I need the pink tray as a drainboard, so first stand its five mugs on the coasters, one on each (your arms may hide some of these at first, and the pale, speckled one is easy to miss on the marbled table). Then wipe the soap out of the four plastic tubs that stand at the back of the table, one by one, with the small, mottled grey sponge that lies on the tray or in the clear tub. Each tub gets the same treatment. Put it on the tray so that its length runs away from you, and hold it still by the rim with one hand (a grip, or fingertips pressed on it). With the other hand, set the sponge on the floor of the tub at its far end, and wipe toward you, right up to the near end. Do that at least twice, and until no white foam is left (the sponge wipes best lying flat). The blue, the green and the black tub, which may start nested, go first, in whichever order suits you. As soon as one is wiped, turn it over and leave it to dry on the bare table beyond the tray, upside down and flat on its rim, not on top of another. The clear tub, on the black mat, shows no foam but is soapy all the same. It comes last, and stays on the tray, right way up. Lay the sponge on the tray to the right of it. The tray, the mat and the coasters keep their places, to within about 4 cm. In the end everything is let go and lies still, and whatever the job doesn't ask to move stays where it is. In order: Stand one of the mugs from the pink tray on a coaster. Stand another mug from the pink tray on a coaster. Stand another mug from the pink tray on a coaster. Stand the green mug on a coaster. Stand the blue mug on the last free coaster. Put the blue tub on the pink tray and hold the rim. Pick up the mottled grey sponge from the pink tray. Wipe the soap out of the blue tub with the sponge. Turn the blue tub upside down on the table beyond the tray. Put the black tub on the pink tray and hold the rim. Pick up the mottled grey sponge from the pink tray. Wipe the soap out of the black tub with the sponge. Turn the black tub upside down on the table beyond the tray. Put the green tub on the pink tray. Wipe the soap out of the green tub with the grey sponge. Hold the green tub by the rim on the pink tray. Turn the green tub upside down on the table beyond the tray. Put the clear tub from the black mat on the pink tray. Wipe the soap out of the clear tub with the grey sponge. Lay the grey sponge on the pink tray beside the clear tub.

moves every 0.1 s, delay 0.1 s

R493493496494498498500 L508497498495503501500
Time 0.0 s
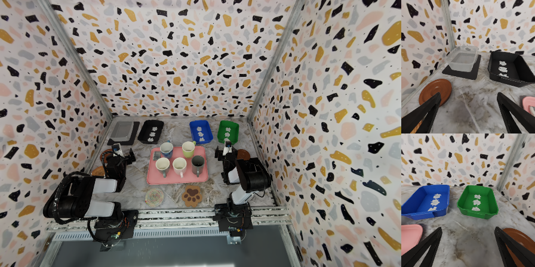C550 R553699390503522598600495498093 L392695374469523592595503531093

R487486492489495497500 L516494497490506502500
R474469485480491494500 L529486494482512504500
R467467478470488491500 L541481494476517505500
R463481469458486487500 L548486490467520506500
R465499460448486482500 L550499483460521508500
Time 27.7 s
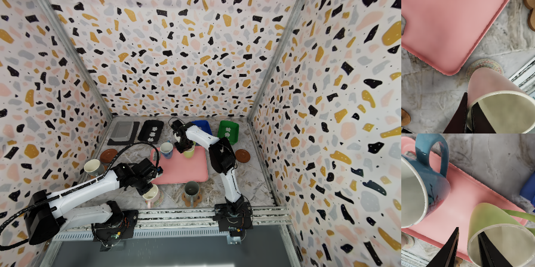C550 R483703381486599509581506558033 L441703322511598516565505424006

L495505497498500503495
L495504497499500503495
R500500500500500500466 L495504497499500503521
R500500500500500500466 L495504497499500503521
R500500500500500500487 L494504497498500503516
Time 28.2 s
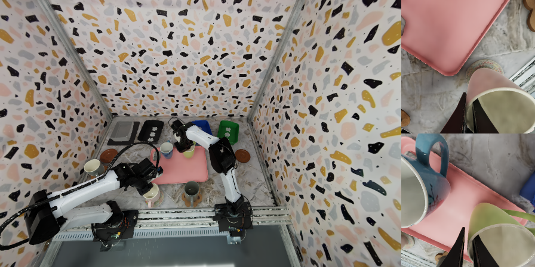C550 R483703381487599510581505558010 L441704322511598515565505424018

R500500500500500500494 L496500498
R500500500500500500494 L497499499
R500500500499500500494 L497498499
R500490500 L497489499
R500481500 L498479499
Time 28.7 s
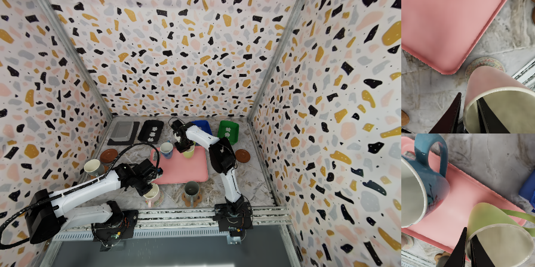C550 R483703381487599510581505558007 L440705321510599514565504424026

R500462500 L501460501
R499447501 L503446502
R509447501500502500494 L514440508500497499500
R521456498498504498494 L522443510498494500500
R547479496495510496494 L532450517496490501500
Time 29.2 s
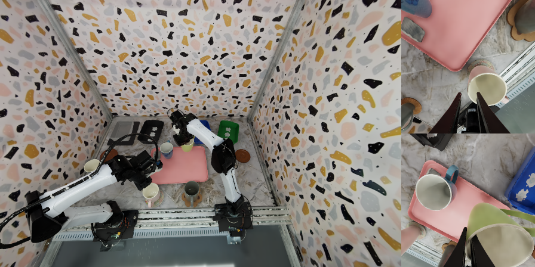C550 R482686383483598514582506557007 L444688324512598516566504425026

R565489498495516496494 L538453521496487500500
R578493501497520498494 L535463529496485499500
R581494504500522500494 L530473535497485499500
R578497507502522500494 L520491544496485499508
R574500510503522501494 L514504553497485499508
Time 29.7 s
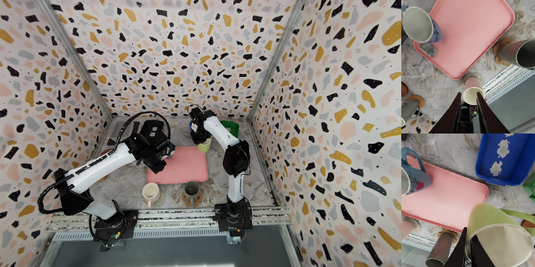C550 R511682382490599509593506537007 L460672337511598514575501434028

R573502513503522500494 L507517562497485498505
R574503514503521500494 L508522567498486496500
R575503513503521500494 L510524572500487494500
R575502512503520499494 L513523576501488493500
R575502511503519499494 L513518565502491493500
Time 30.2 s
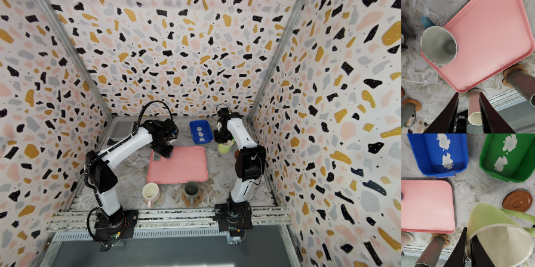C550 R543683385493599513600507505007 L462682362506599509587499451034

R575502511502518499494 L512513553503493494500
R570507510502517499494 L509504530503496495500
R564511510501516499494 L507496516503498496500
R543523511501510499494 L506493508502499496500
R526535512500504499494 L505494506502499497500
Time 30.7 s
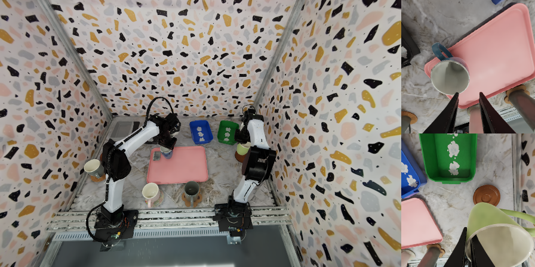C550 R573684386497599517597507476007 L464688376508599510590497457034

R511539511 L504495505502499497500
R504538510 L503497505
R502526511 L503497505
R502516511 L502497505
R502510510 L501498504
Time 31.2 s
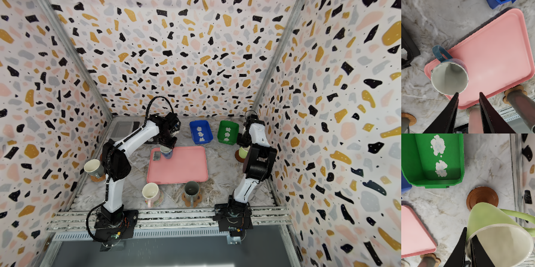C550 R577694387498599516596506474007 L465687377510599511590496457034

R502510507 L500500502
R501509504
R500506502
R500502500
hold
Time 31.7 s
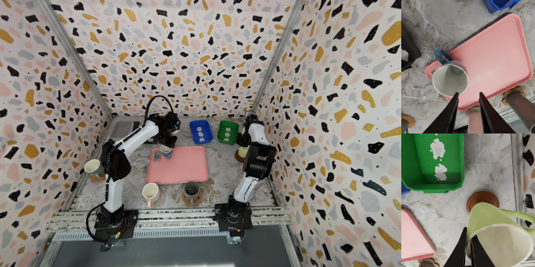C550 R578696389498599517597506475007 L465687378511599513590495458034

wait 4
R500503499 L501507501
R501507500 L501513502
R501513500 L502524503
R502517501 L502532504
R502517502 L502534504
R502514503 L503534505
